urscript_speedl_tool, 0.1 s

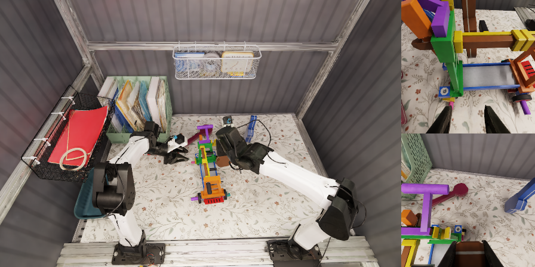R 102 643 482, -11 58 81, 99 -3 16, 25. L -71 733 463, 86 51 7, 8 0 -100, 37. Camera 894, 0 78 63, 100 0 0

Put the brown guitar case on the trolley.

speedl(in_tool([0.000, 0.000, 0.000, -0.03, 0.00, 0.04]), a=5) # right
rq_move(255) # right
speedl(in_tool([0.000, 0.000, 0.000, 0.00, 0.00, 0.00]), a=5) # left
rq_move(149) # left
